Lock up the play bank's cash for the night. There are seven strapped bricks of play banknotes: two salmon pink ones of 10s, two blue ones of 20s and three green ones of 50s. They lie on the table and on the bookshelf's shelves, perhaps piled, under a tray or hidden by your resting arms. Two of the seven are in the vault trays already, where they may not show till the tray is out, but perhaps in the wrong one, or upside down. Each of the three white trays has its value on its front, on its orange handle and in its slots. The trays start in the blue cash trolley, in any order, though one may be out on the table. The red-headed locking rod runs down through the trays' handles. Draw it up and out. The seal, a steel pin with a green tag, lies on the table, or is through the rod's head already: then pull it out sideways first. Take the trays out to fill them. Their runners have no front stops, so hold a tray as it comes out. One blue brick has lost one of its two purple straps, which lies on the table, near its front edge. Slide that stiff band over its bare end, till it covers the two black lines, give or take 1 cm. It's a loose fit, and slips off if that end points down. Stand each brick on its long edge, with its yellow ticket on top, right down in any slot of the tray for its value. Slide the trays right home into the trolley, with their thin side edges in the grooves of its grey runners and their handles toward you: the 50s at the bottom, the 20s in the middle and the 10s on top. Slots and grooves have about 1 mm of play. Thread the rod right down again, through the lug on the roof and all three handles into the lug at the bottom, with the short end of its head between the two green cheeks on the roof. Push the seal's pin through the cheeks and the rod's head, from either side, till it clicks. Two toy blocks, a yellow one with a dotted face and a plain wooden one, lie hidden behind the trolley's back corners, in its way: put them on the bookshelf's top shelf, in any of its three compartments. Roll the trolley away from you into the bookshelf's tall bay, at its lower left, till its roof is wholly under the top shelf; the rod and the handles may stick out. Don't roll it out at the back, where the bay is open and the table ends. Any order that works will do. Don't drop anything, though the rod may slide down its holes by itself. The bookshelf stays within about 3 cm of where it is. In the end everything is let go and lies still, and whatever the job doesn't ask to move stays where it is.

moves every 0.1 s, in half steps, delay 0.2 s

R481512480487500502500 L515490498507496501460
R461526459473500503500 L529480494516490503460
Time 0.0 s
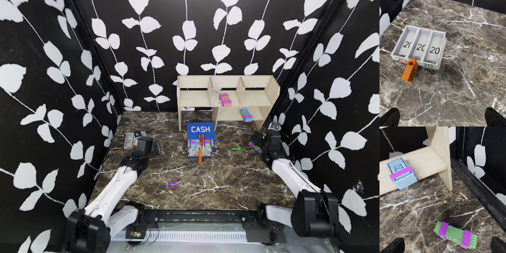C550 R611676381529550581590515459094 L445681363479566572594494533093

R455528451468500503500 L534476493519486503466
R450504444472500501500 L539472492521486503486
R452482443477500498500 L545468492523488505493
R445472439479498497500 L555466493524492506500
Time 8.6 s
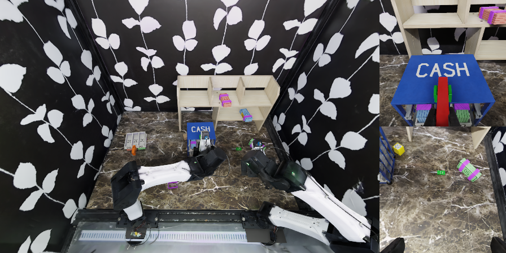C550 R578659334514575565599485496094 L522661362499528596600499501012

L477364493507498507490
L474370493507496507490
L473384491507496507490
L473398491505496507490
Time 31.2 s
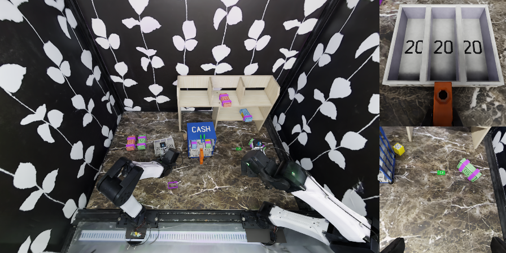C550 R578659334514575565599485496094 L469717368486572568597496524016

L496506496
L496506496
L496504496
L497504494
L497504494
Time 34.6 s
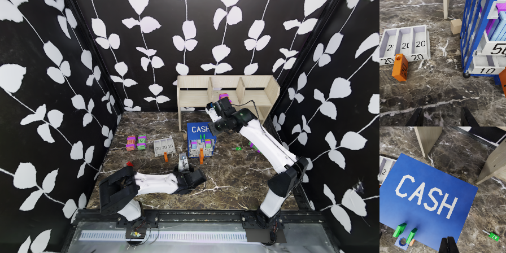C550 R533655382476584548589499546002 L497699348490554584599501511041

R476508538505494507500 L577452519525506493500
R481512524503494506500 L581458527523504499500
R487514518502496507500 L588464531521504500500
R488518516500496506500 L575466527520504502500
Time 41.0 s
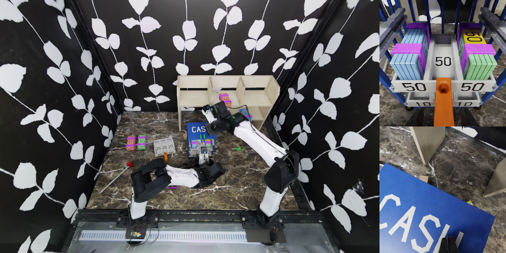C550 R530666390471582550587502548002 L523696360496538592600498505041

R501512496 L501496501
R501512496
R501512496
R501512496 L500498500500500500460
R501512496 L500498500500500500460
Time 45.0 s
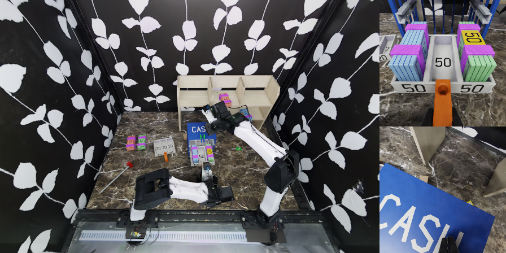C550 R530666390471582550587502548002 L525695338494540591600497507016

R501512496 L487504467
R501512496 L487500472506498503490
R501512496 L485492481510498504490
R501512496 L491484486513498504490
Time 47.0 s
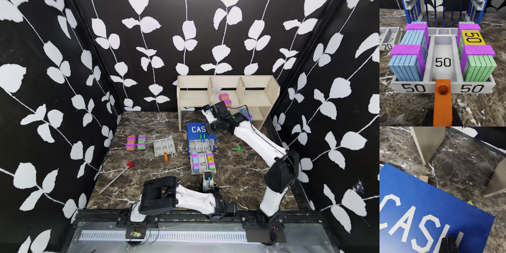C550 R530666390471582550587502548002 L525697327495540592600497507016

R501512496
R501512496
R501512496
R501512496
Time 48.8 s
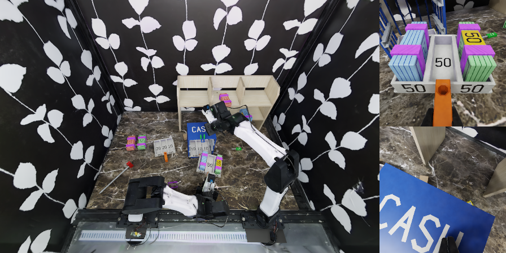C550 R530666390471582550587502548002 L529699326520537591597507476016

R501512496 L566464490493550475490
R503512497 L572458486493556472490
R503512497 L578454482494562471490
R501512496 L582450477496568469490
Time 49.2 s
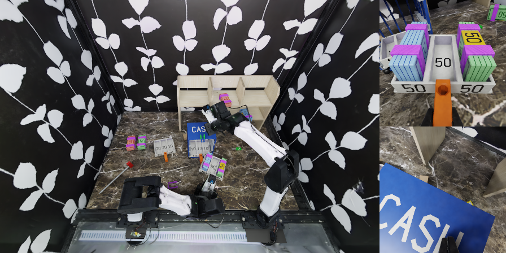C550 R530666390471582550587502548002 L531701326532540586592509461016

R501512496 L582448475494574468490
R501512496 L581444470495576466490
R501512496 L579438466497578465490
R501512496 L580432462497578462490
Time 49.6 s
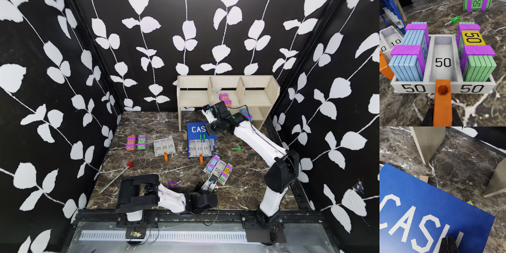C550 R530666390471582550587502548002 L534705325549545574580510441016

R501512496 L579428461498576460490
R501512496 L576424458499574459490
R501512496 L572422460501568457490
R503512497 L566424460501564457490
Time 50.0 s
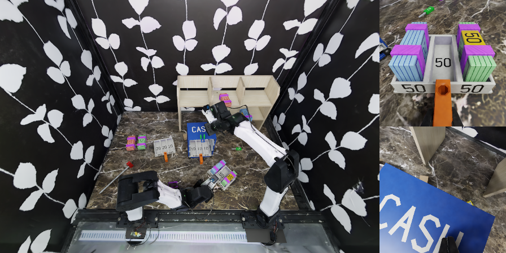C550 R530666390471582550587502548002 L536710324564551557563508422016

R503512497 L562426459502562459490
R501512496 L557430460504560460490
R501512496 L556432459504558460490
R501512496 L554436458505558462490
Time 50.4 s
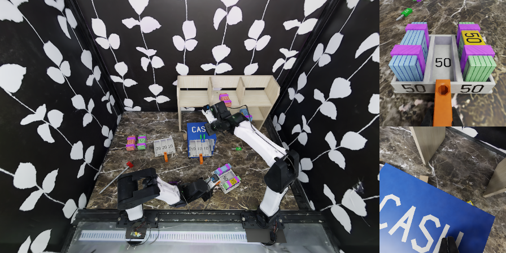C550 R530666390471582550587502548002 L538710323574552542548503412016

R501512496 L550440456504556463490
R501512496 L546442455505556464490
R501512496 L543444455504554466490
R501512496 L542446454505552467490
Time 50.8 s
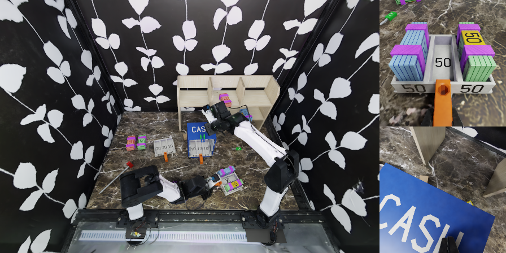C550 R530666390471582550587502549002 L540711323580551532537501407016

R501512496 L539446451504552469490
R501512496 L537450450506554470490
R501512496 L535452446506554470490
R503512497 L535454446506556470490
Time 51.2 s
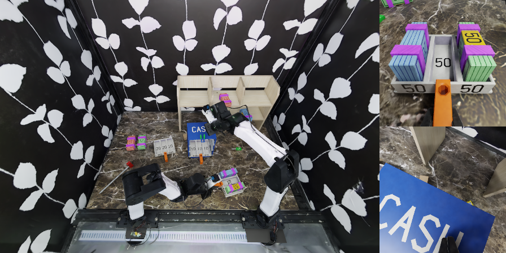C550 R530666390471582550587502549002 L541712322584549523527499404016

R501512496 L534458447506554470490
R501512496 L533464452504552471490
R501512496 L529472456506546473490
R501512496 L526480456504542474490
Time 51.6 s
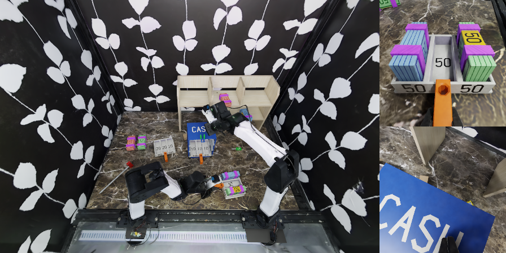C550 R530666390471582550587502549002 L542713321587547516519498402016

R501512496 L522484455505538477490
R501512496 L518490457505534480490
R503512497 L515492457502532483490
R503512497 L512496457502532486490
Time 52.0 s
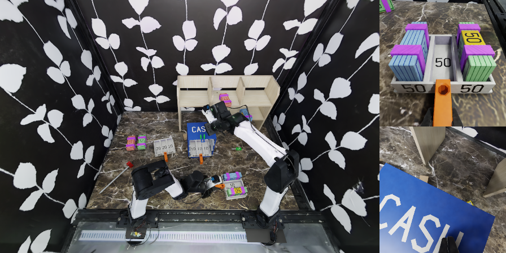C550 R530666390471582550587502549002 L544715321590543511513499401016

R501512496 L508500459501530487490
R501512496 L505504459499530489490
R501512496 L504508457498530493490
R501512496 L502512456498530496490
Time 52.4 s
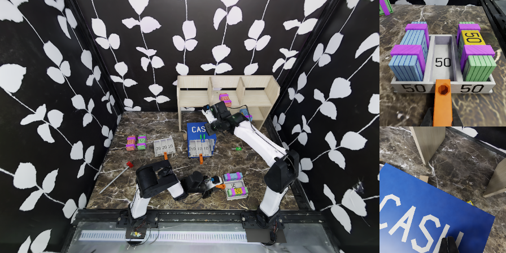C550 R530666390471582550587502549002 L545716321591540511512499401016

R501512496 L499512456497528497490
R501512496 L499512456497528497490
R501512496 L496510456497528497490
R501512496 L496510456497528497490
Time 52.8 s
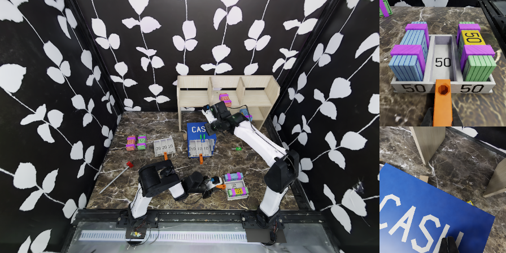C550 R530666390471582550587502549002 L545716321592539510511500401016

R501512496 L496510456497528497490
R503512497 L496510456497528497490
R503512497 L496508456497526500490
R501512496 L497508459497526500490
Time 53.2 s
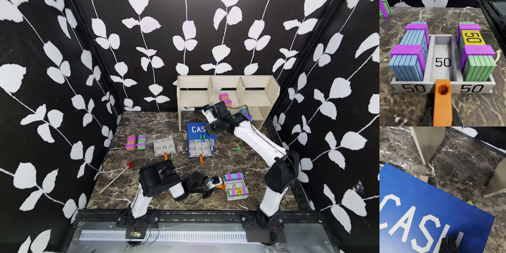C550 R530666390471582550587502549002 L545716321592538510511500401016

R501512496 L494508462496522502490
R501512496 L495508463494520500490
R501512496 L495510466493518502490
R501512496 L496510472493514502490
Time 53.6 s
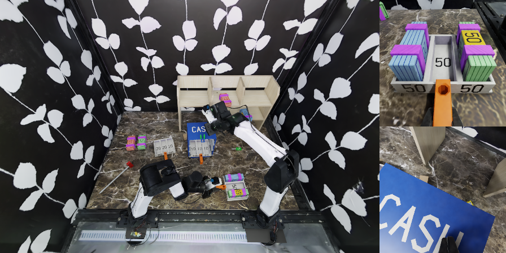C550 R530666390471582550587502549002 L545716320593537507507501400016

R501512496 L496508478493510502490
R501512496 L496508483494506503490
R501512496 L497508489494504503490
R503512497 L498508493
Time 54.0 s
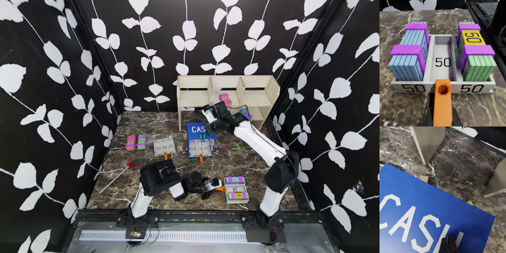C550 R530666390471582550587502549002 L545716318593537502501500400016

R503512497 L497506494
R501512496 L498506496
R501512496 L498506496
R501512496 L498506496
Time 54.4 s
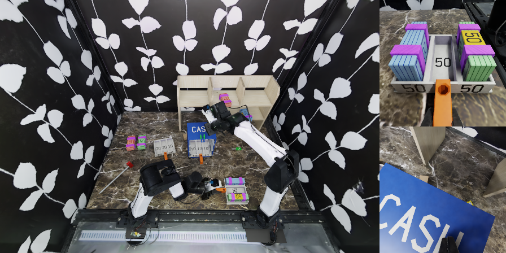C550 R530666390471582550587502549002 L545716317593537500500500400016

R501512496 L500504497
R501512496
R501512496
R501512496
R501512496
R503512497 L499502499499500501526
R503512497 L499502499499500501526
R501512496 L500500500500500500521
R501512496 L505488521501492496500
R501512496 L505488521501492496500
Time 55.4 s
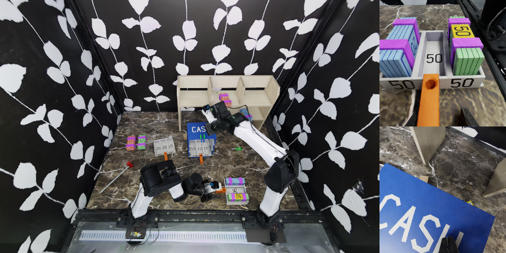C550 R530666390471582550587502549002 L544718314592539496497498400041

R501512496 L504490520501492496500
R501512496 L504492520500492497500
R503512497 L504492517500494497500
R503512497 L477482514501494499500
R501512496 L450470514503494497500
R501512496 L448470513503494497500
R501512496 L452462529504480496500
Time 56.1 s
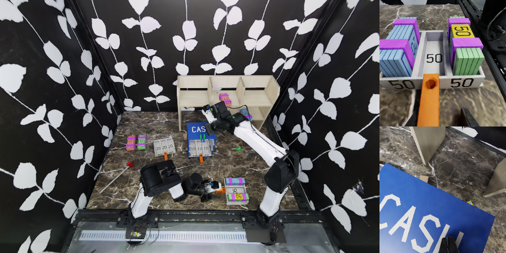C550 R530666390471582550587502549002 L543718314592539496497497400041

R501512496 L461454546507466490500
R501512496 L465454554507452490500
R501512496 L473452562508442488500
R501512496 L481452566509436487500
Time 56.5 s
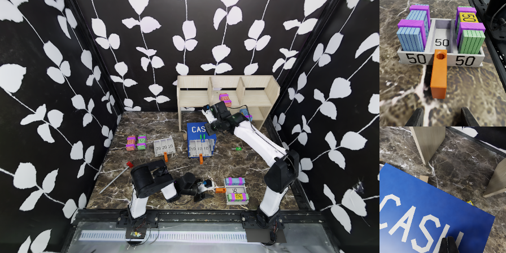C550 R530666390471582550587502549002 L534718316590543504506495400041

R503512497 L481452566511434485500
R503512497 L479452565512432487500
R501512496 L476452565512430487500
R501512496 L475452566512428487500
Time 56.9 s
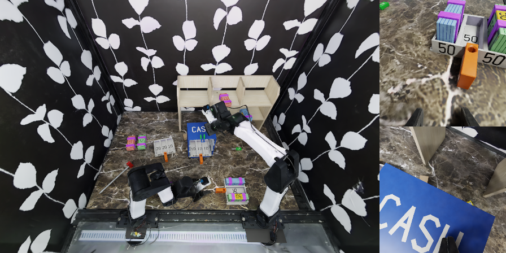C550 R530666390471582550587502549002 L530718321586545524529496404041

R501512496 L474452565511428488500
R501512496 L474452565511428488500
R501512496 L474452568511428488500
R501512496 L475450566512428489500
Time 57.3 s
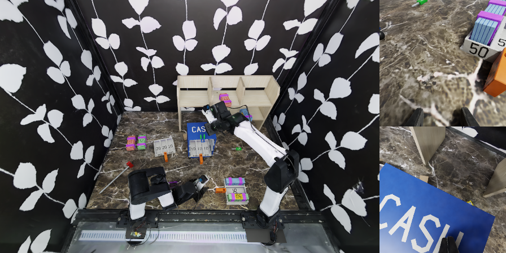C550 R530666390471582550587502549002 L527718326573547551558499418041

R501512496 L476450562514430488500
R501512496 L478450561514432488500
R501512496 L480448558513434485500
R503512497 L486448555513436485500
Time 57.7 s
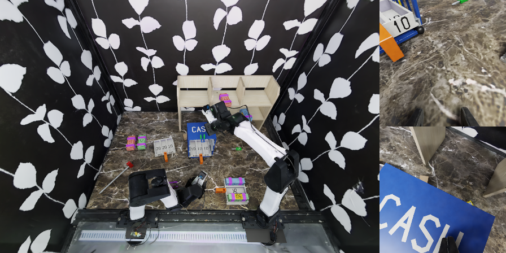C550 R530666390471582550587502549002 L523718333552547571580504440041

R503512497 L488448552512438484500
R501512496 L494448548512446484500
R501512496 L498450544512452484500
R501512496 L501454538512460484500
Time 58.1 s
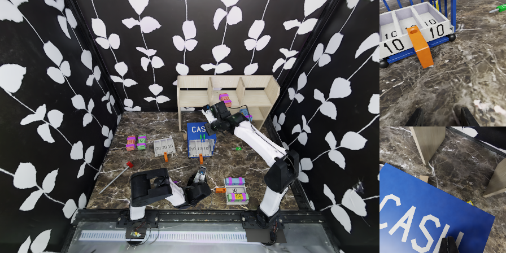C550 R530666390471582550587502549002 L522716340529545584593506465041

R501512496 L505456534512466484500
R501512496 L504456528512470484500
R501512496 L504456528512474484500
R503512497 L504456528513476482500
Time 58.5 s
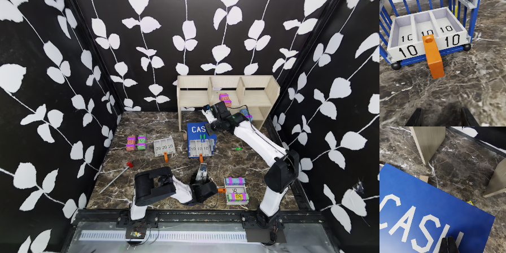C550 R530666390471582550587502549002 L522714344516544588598506479041

R501512496 L504456528513476482500
R501512496 L507456528513478482500
R501512496 L507456528512478484500
R503512497 L506456527512480484500
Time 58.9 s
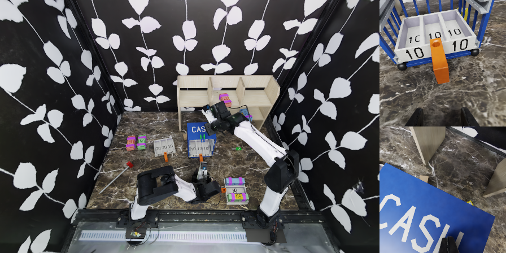C550 R530666390471582550587502549002 L522714346507544590599506489041

R503512497 L503458527512480484500
R501512496 L503460527512480484500
R501512496 L504460525513480485500
R501512496 L511456526515482484500
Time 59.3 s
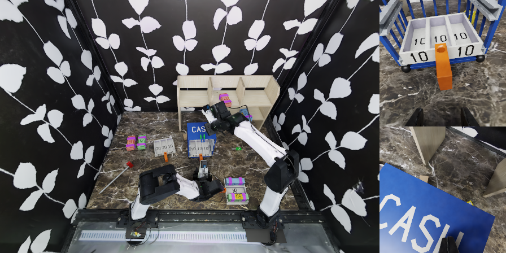C550 R530666390471582550587502549002 L522713348501543590600506496041

R501512496 L514454526513484482500
R501512496 L515454525513486482500
R501512496 L514456521513488482500
R501512496 L511460518513492485500
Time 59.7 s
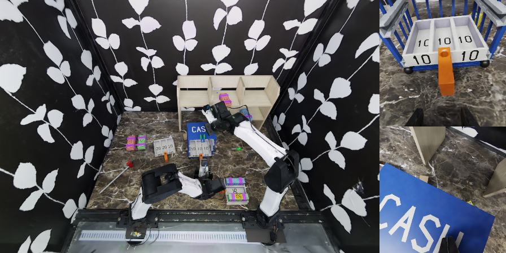C550 R530666390471582550587502549002 L522712349496543590600505502041

R501512496 L509462517513494485500
R501512496 L512462516513494485500
R503512497 L512462516513494485500
R503512497 L511464515512494487500
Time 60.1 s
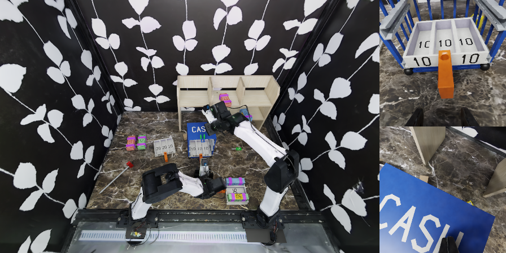C550 R530666390471582550587502549002 L522712350494543590600504504041

R501512496 L512470511509496487500
R501512496 L510478507505498491500
R501512496 L506484503503500494500
R503512497 L504488501
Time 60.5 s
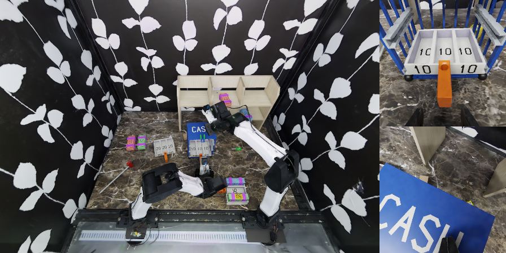C550 R530666390471582550587502549002 L523709352494539592600500507041

R501512496 L501492501
R501512496 L500492500
R501512496 L500494500
R501512496
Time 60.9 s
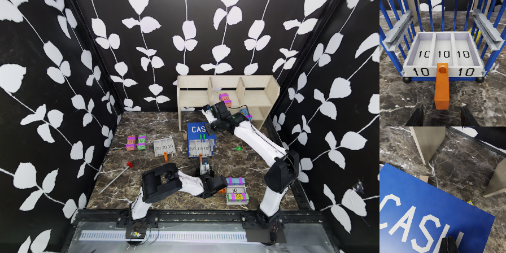C550 R530666390471582550587502549002 L524708352494538592600499507041

R501512496
R501512496
R503512497 L499504499
R503512497
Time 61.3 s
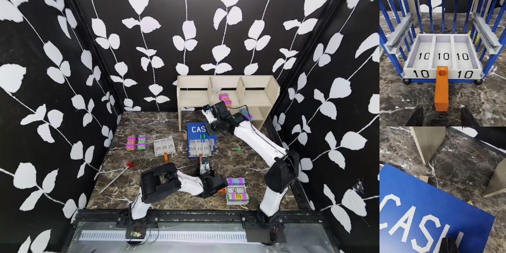C550 R530666390471582550587502549002 L524707352495538592600497507041

R501512496
R501512496
R501512496 L499504499
R501512496
R501512496
R501512496 L507504517501504499500
R503512497 L511506529503506497500
R503512497 L514506532503506494500
R501512496 L513514528501506496500
R501512496 L508520521
R501512496 L504530517
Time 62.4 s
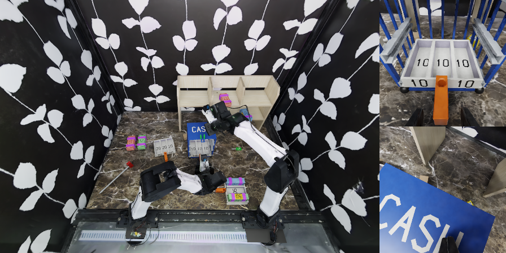C550 R530666390471582550587502549002 L524706356495536593600496507041

R501512496 L499534516496504504500
R501512496 L502532510496502504500
R501512496 L500536506496502504500
R503512497 L497536506496500504500
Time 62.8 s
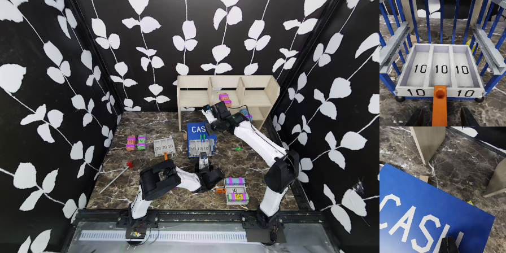C550 R530666390471582550587502549002 L524706360497535593600494506041

R503512497 L496538507495500506500
R503512497 L496536507495500506500
R501512496 L500532503496502504500
R501512496 L503530500
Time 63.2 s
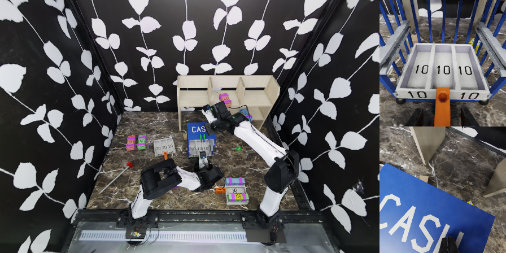C550 R530666390471582550587502549002 L523707361495536593600495507041

R501512496 L504528498
R501512496 L503530497
R501512496 L503530497496502504500
R501512496 L500526497
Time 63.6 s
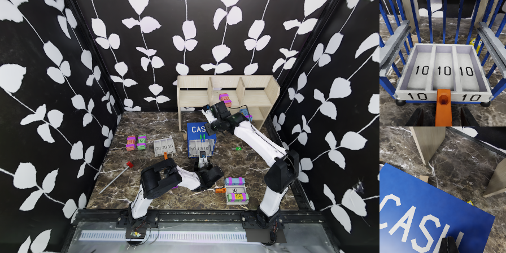C550 R530666390471582550587502549002 L523707361495536593600495507041

R501512496 L501516499
R501512496 L501504499
R503512497
R503512497
